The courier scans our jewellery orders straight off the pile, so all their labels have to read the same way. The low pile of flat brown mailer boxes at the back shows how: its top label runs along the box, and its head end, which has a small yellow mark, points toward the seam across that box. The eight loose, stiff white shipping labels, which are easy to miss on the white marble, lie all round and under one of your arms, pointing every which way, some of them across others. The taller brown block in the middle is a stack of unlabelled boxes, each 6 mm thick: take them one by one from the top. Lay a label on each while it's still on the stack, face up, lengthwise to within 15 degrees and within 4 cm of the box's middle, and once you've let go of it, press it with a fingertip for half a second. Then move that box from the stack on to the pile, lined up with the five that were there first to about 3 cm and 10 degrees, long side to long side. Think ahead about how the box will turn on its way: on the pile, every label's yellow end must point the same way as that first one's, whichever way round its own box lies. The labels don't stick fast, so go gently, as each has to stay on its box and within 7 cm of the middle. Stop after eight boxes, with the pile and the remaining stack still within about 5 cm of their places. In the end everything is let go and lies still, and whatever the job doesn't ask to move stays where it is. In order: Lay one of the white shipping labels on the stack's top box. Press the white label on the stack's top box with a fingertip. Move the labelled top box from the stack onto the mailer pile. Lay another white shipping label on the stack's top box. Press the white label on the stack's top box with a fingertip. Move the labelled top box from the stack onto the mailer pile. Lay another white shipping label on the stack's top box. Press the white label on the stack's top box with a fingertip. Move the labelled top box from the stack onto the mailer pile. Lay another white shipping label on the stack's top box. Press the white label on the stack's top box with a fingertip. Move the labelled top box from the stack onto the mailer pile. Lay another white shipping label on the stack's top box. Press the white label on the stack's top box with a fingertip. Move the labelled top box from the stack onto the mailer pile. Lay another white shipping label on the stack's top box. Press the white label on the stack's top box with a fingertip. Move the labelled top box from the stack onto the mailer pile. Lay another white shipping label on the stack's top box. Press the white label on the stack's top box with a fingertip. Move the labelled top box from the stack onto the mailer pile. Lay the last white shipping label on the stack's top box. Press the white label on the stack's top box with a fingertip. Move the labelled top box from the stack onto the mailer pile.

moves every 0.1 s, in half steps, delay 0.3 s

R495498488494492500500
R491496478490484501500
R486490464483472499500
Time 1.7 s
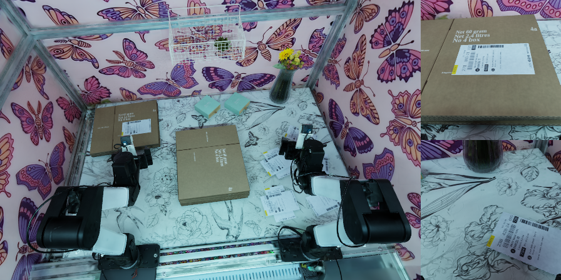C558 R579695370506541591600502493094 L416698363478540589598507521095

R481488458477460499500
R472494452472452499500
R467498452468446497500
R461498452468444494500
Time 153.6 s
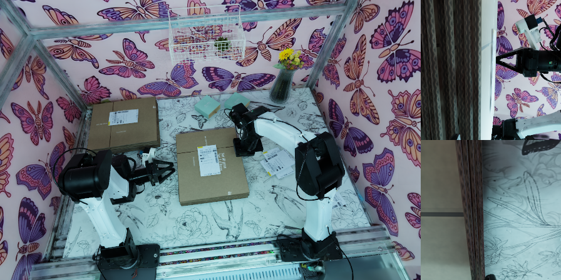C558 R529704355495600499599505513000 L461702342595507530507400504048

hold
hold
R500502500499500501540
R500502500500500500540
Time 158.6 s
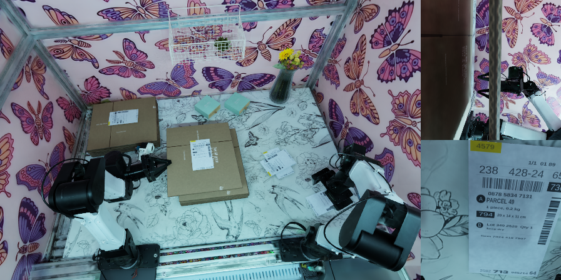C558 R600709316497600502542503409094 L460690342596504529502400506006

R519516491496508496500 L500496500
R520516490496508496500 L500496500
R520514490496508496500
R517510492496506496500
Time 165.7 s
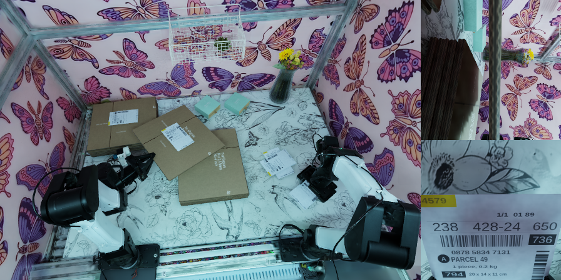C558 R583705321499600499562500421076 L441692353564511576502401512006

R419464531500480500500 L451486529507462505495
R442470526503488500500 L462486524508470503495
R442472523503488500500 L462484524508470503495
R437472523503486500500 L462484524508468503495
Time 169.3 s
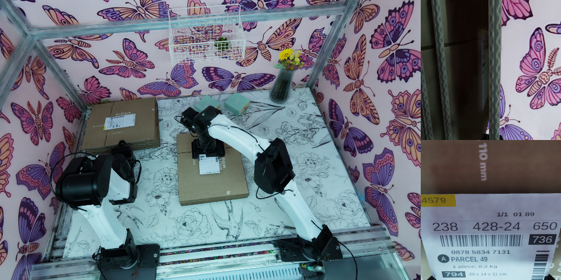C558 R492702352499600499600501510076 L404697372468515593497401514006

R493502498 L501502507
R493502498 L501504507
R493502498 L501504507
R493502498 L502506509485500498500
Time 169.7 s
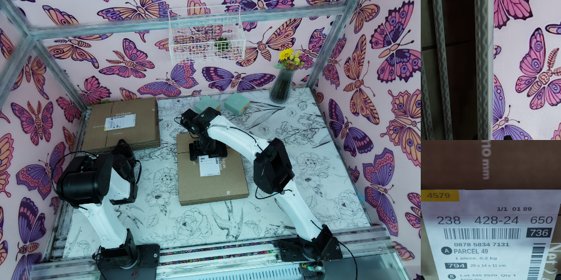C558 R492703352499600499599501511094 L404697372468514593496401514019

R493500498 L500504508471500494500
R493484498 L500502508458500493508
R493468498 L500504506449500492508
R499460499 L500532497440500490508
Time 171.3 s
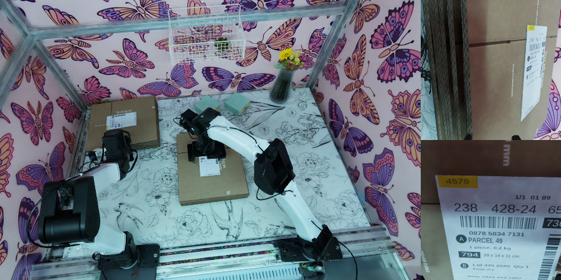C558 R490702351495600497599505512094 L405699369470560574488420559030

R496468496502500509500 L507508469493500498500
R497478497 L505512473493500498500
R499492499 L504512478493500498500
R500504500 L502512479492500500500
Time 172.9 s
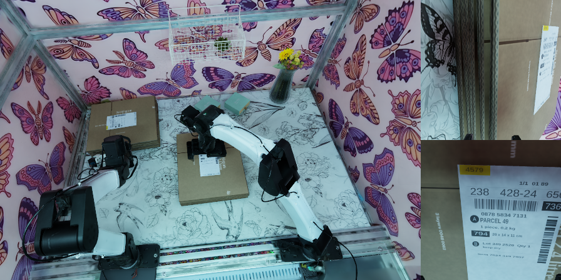C558 R490697350491600498599510512094 L406701364471562573487422561030

R500504500
R500504500
R500504500
R500504500
R500504500
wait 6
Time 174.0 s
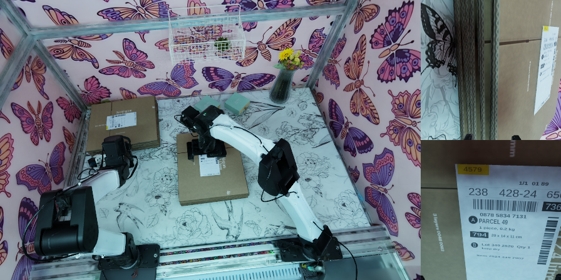C558 R490698350491600498599509512094 L406701364471562573487422561030

R500500500500500500460
R500502500500500500460
R500502500500500500460
R500502500500500500477
R500502500500500500487
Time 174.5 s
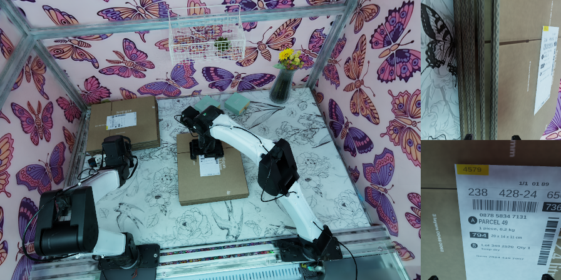C558 R490698350491600498599509512050 L406701364471562573487422561030

hold
hold
hold
hold
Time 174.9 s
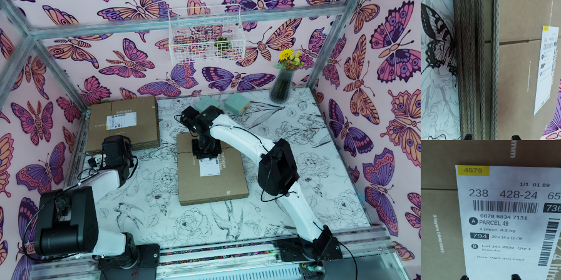C558 R490698350491600498599509512032 L406701364471562573487422561030

R500520500
R500532500
R499530501
R494520505
R491516508504502504500
R494520505
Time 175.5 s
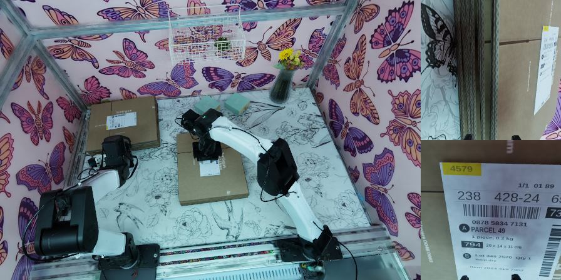C558 R490703349493600496599508512032 L406701364471562573487422561030

R494520505
R494526503
R494532503
R494534505
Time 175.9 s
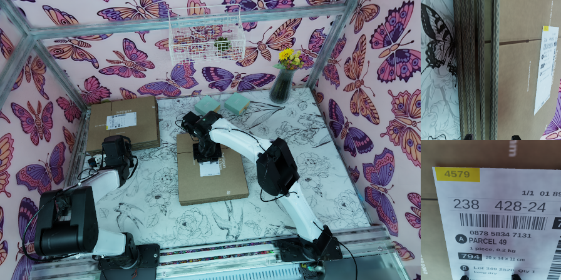C558 R490704349492600497599509512032 L406701364471562573487422561030

R494532505
R494532503
R496532504
R496532504
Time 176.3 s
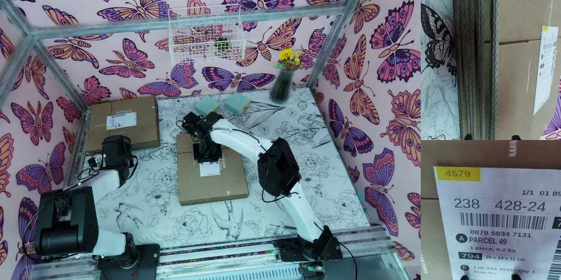C558 R490704349491600498599509512032 L406700364471562573487422561030

R494532505
R496532504
R496532504
R496532504
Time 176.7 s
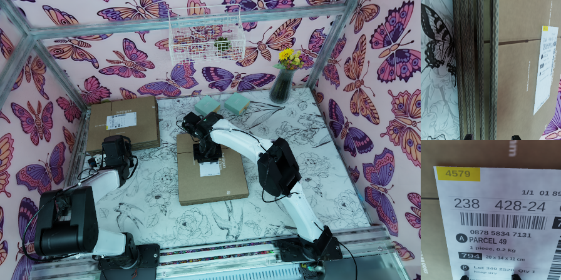C558 R490704349491600498599509512032 L406700364471562573487422561030

R496532504
R496530504
R496530504
R496530504
R496530504
R496530504
R500500500
hold
R500500500
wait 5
R500486500 L509502498501510499519
R500472500 L519502494504518496519
R501456501500500500467 L535502487509532492510
R503444503501500501467 L547494489516542491500
R525450504501500499488 L551488491520550490500
R548462505 L557484494522554488500
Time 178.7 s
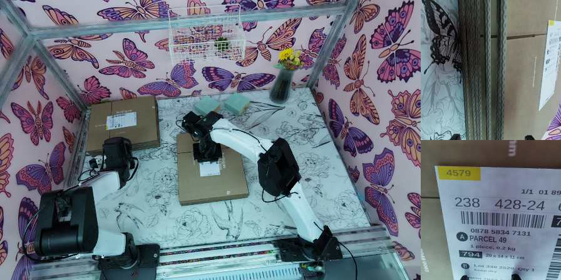C558 R490701349491600498599510512006 L409703361478562575490422562048

R566470507 L561482496525556488500
R577466510 L564480496526558487500
R573458517507500505500 L564480493527558488500
R561454520510498507500 L565478491527560488500
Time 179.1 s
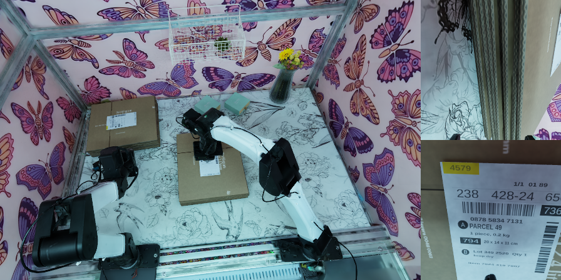C558 R496702349495600494599506512000 L416704358500558581498419558048

R557460521511498506500 L567480490527560488500
R559466519511498506500 L569486486526560487500
R561470520510498505500 L569488483526560487500
R563470521513496505500 L566486480526560487500
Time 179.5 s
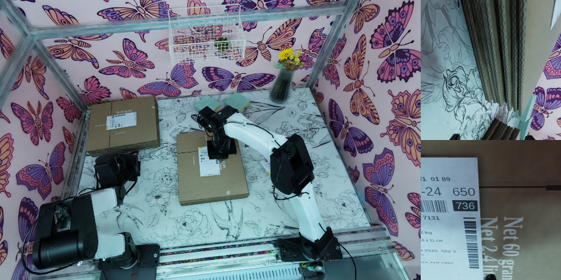C558 R508701350495600494599505511000 L425704356525549584505413549048

R561468522513496505500 L566482480529560487500
R563468521511496503500 L565482479529560487500
R563472524513496502500 L566484475529560487500
R564476523513496502500 L563482472529560487500
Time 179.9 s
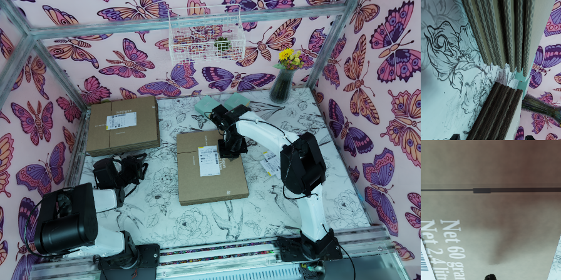C558 R517702351496600493599505510000 L433705353546541579509409541048

R553492519513496502500 L562480473530560486500
R539504519513496502500 L558478474530560486500
R515510516513496502500 L558478477530560486500
R501508516513498502500 L558478474532560484500
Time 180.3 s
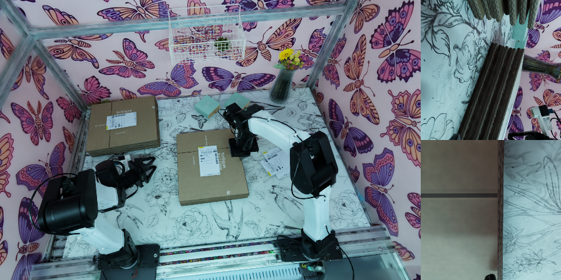C558 R527703353496600493599505510000 L442706349568530567511406532048

R494494517513498505500 L558482471530558486500
R495488515511498503500 L557484467528556486500
R497484511510498502500 L545484472523546487500
R498482507507498502500 L538486476519538488500
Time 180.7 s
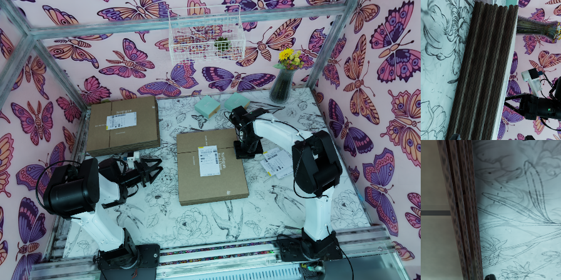C558 R529708354495600495599505511000 L450705346586518549511402517048

R500482506506500500500 L531492477512530489500
R501482504 L528492480510526491500
R501482504 L522492485510522491500
R500484503 L520492490509518492500
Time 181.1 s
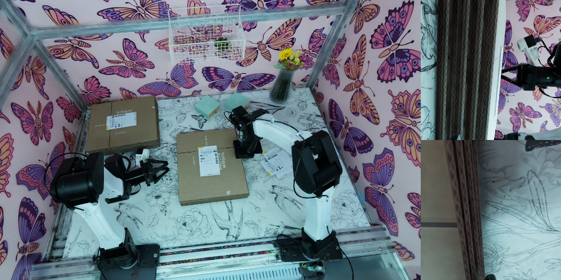C558 R529708354495600496599506511000 L456704344593512536509401509048

R500484503 L520494492506514495500
R499486501 L523490495504510496500
R499492501 L517492495503508494500
L510496496502506496500
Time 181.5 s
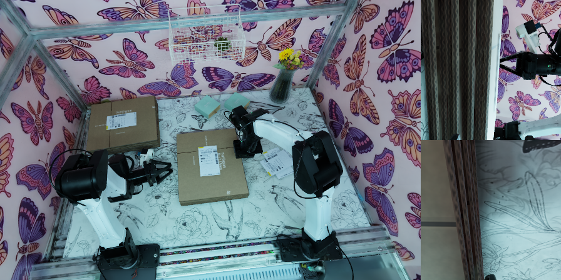C558 R529707355495600498599505511000 L459704343595509531508400505048

L503500494
L502498496
L502500496
L502500496
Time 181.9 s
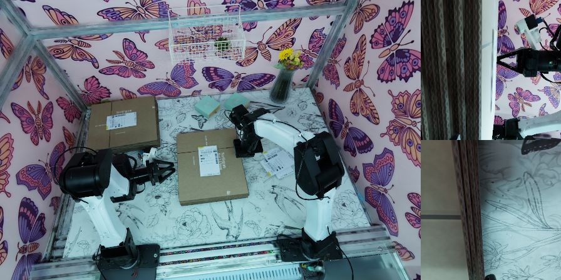C558 R529706355495600498599505511000 L461703343595508530507400504048

L502500496
L502500496
L502500496
hold
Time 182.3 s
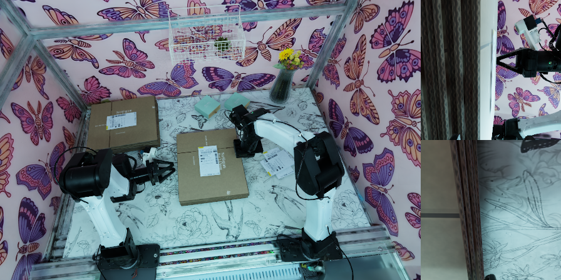C558 R529706355495600498599505511000 L461703343595508530507400504048

hold
hold
hold
hold
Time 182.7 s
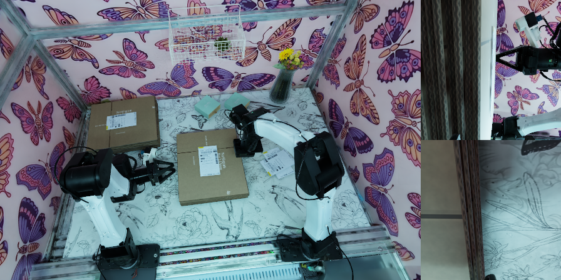C558 R529706355495600498599505511000 L461703343596507528506400504048

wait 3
R500502500500500500540
R500502500500500500540
R500502500500500500540
R499502499500500500540
